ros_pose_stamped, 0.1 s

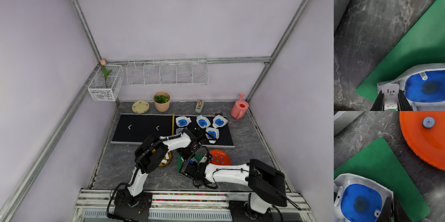R 190 -52 25, 53 -12 -84, -50 -84 -20, 5. L 250 30 28, -1 2 -100, -77 -64 0, 18. Camera -100 89 894, 64 8 -76, 9 -100 -3
right_pose: {position: {x: 0.1904, y: -0.0525, z: 0.0255}, orientation: {x: -0.917, y: 0.281, z: -0.281, w: 0.021}}
right_gripper: {position: 0.0049}
left_pose: {position: {x: 0.2499, y: 0.0303, z: 0.0280}, orientation: {x: -0.904, y: 0.427, z: 0.011, w: 0.007}}
left_gripper: {position: 0.0176}

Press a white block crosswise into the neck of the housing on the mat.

right_pose: {position: {x: 0.1903, y: -0.0523, z: 0.0237}, orientation: {x: -0.917, y: 0.282, z: -0.280, w: 0.022}}
right_gripper: {position: 0.0000}
left_gripper: {position: 0.0313}
